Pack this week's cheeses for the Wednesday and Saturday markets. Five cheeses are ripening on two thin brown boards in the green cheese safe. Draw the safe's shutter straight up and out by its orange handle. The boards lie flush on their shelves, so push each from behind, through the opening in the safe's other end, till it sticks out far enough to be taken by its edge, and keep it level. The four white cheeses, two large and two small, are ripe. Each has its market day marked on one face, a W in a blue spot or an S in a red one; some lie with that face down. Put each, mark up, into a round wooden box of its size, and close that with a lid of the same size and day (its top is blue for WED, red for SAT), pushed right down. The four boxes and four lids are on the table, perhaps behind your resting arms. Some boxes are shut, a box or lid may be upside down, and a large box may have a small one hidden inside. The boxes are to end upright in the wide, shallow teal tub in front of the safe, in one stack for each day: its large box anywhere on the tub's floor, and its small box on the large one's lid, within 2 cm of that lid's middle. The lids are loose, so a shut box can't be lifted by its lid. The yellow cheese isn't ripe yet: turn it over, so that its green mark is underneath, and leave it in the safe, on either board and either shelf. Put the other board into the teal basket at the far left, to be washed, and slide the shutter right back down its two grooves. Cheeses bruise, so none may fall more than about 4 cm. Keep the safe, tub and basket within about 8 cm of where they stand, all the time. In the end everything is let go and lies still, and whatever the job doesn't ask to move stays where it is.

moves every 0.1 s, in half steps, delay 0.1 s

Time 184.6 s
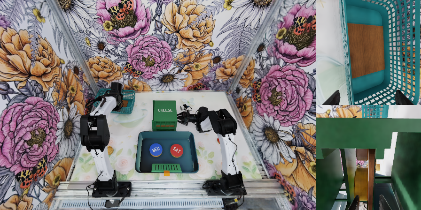C550 R521704385400500504500600500025 L421692408476580555516448584069

L574434501551546470486
L575438499550546472477
L573438498551546470484
L570440496551544470477
L568438496551544470485
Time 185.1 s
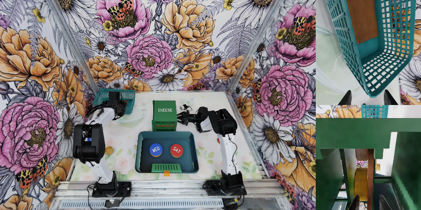C550 R521704385400500504500600499025 L435694401507573568525433569037

L564440494551544470493
L566440495551546470500
L566444490553546471500
L567444489553546469500
L566446486553546469500
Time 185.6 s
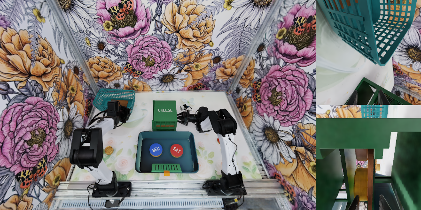C550 R521704385400500504500600499025 L447698394537560572526420553026

L563444487555548470500
L563452487555548470500
L563466482551548470500
L564474476549548470500
L560468474549546470500
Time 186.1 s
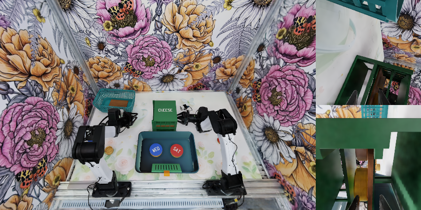C550 R521704385400500504500600499025 L458702388564538567521408533026

L545454483544536476500
L541448483542532480500
L536448483541528481500
L533460480535528481500
L532470477529526485500
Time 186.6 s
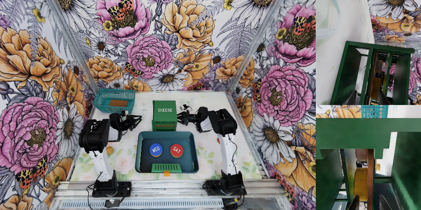C550 R521704385400500504500600499025 L465703385579520558513402516026

L525464483525520487500
L520460485526518490500
L520464485525516489500
L518472484522516490500
L521474483522516490500
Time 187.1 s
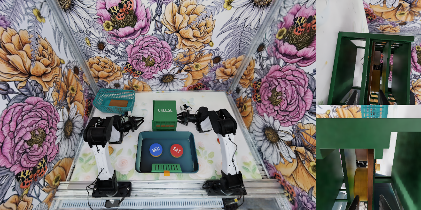C550 R521704385400500504500600499025 L469704383585512552508401509026

L519472482522516490500
L515470487521514492500
L509466491519510493500
L506464496518508495500
L503466497517506497500
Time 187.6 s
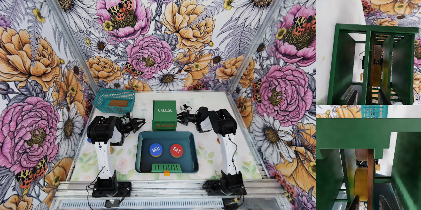C550 R521704385400500504500600499025 L471705381588508548505400507026

L503470497516506499500
L503470497514506498500
L503474499514504498500
L502478501512502499500
L500484500509500500500
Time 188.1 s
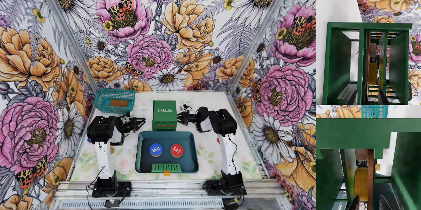C550 R521704385400500504500600499025 L472702380589504546504400502026

L500492500
L500496500
hold
hold
hold
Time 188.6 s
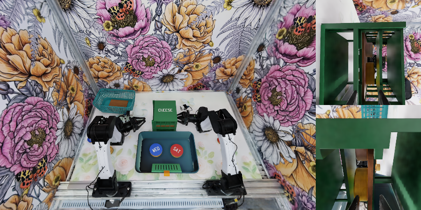C550 R521704385400500504500600499025 L472701380589503546504400499026

R498500499500500500475
R498500499500498500475
R500500500500500500492
hold
hold
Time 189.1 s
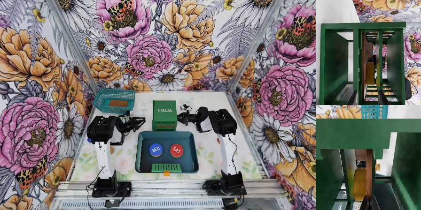C550 R521704386400500504500600499005 L472701380589503546504400499026

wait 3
R489500500
R478500499
R471500500
R467500500
R469500501
R479500502
R484502501
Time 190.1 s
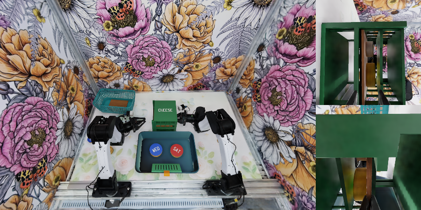C550 R516704385400500504500600499005 L472701380589503545504400499026

R482502501
R478502501
R476500500
R482500501
R489500500
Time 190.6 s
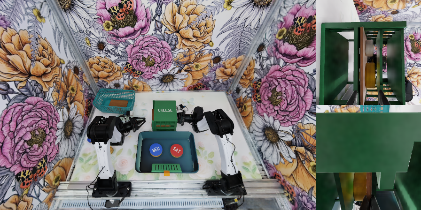C550 R514704386400500504500600499005 L472701380589503545504400499026

R494502499
R494502499
R496502500
R496502500
R496502500
R496500498
hold
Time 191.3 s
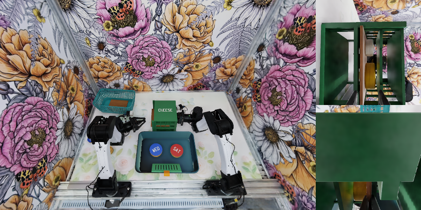C550 R513704386400500504500600499005 L472701380589503546504400499026

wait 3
R500500500500498500521 L516506509
R500500500500498500521 L531510519498502499500
R500500500500498500516 L541516525496502498500
L542524532495500498500
R521504498 L523532526490498498500
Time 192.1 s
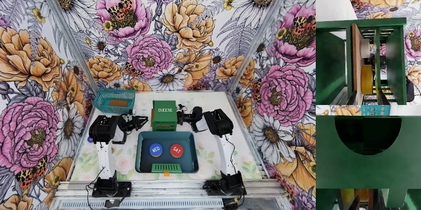C550 R512704386400500504500600500025 L477700382590502544504400496026

R538502498 L508532517488496497500
R565502497498504499500 L497526512490496498500
R588502496498510499500 L496522509490496498500
R584498494500512500500 L494522508492498499500
R580484493504516500500 L495520506492498499500
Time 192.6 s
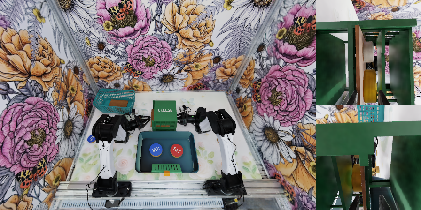C550 R521707386400502508501600495025 L480701383590502544503400498026

R579472490510520498500 L498518505495498498500
R561468491512516499500 L497510503
R563464496514526493500 L497502503
R567468497512536488500 L497494501
R577476491507542479500 L499492502
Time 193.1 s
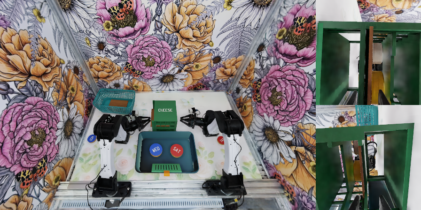C550 R534708384402504521503600493025 L480705384590503544503400502026

R586478499507546475500 L499494502
R587488502503546469513 L499496502
R587500498499546464513
R585510492494542460519
R586514489489538457513
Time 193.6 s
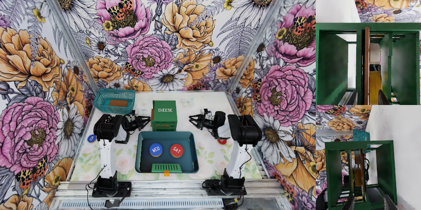C550 R549704383414518547517598493040 L480704384589502545502400501026

R585518486486534454519
R586522480482532452513
R584526474478528451519
R584526474475524449513
R585520477473520448507
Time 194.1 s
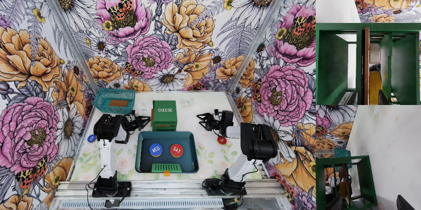C550 R563704383431540560537591482068 L480704384589502545502400500026

R587512478473516448500
R587510473472510450500
R585510468469506448500
R582510465466502449500
R581508462465500451500
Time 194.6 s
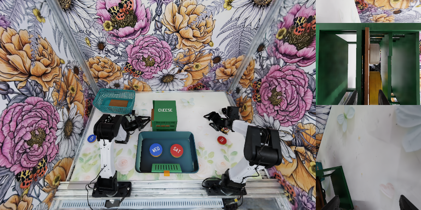C550 R580707382455569557562570464075 L480704384589502545502400500026

R582508460462496454500
R581514458457494454500
R578520454454490457500
R576522449450488460500
R576518449449486463500
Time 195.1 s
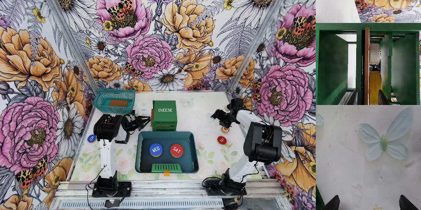C550 R594706381477588541579542455075 L480704384589502545502400500026

R571514449451484467500
R553510451461486476500
R543508449464486482500
R538504456467488485500
R538502465469490486500
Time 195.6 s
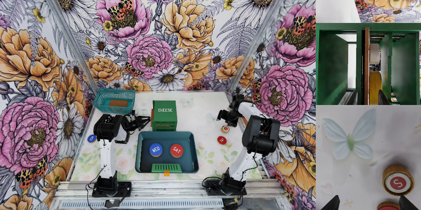C550 R605708377490598519588518456075 L480704384589502545502400500026

R535500467473492488500
R526500468477494492500
R522498466479494493500
R523498469481494494500
R524498471479494493500
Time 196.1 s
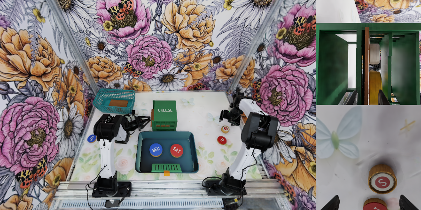C550 R609708376496600509592507460075 L480704384589502545502400500026

R526498472478494495500
R521498472482496496500
R515498472486498498500
R508496473489500500500
R506496476491502500500
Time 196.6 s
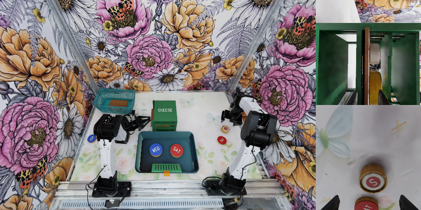C550 R612709376499600503593502464075 L480704384589502545502400500026

R505496478491502500500
R505496480493502501500
R505496485494502499500
R502496490
R501498494
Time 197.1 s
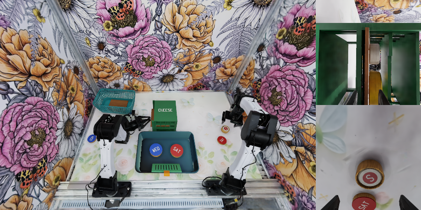C550 R613709373499600499593500463075 L480704384589502545502400501026

hold
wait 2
R498520499 L507500503
R497544497 L515500507502500496500
R495562496 L522500510
R495568498 L526502510501502494500
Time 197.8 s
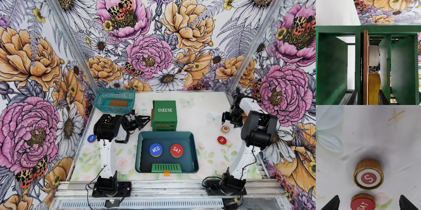C550 R613711372499600498593500463075 L480703385589502546502400499026

R498548505 L523506502498502495500
R499548508 L516508499
R499546508 L509506495
R498542505 L507506494
R497534503 L507506494499502497474
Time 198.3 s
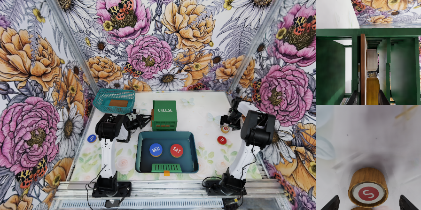C550 R613718372500600499593500463075 L482703387589500546501400499026

R497522501 L507508494499502497474
R496518498 L509506495499502497491
R497516497 L509500495
R495516496 L506498496
R496512498 L503498497
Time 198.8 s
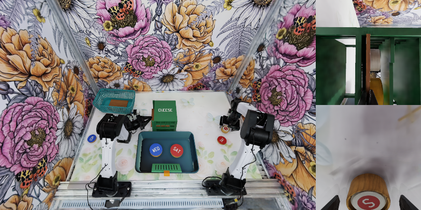C550 R613721372500600499593500463075 L483704387589500546500400500004

R496510498
R498506499
L492496499
L485494500
L478494499
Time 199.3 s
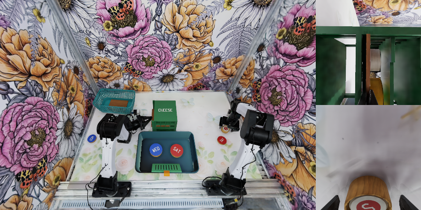C550 R613722372500600499593500463075 L483704387589500546500400500004

L483494499
L478494499
L478494499
L476492500
L476492500
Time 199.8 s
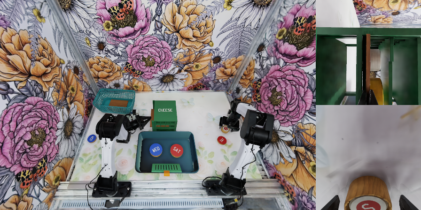C550 R613722372500600499593500463075 L481704386589500545500400500004

L480492500
L486492498
L490492498
L492492499
L491492500
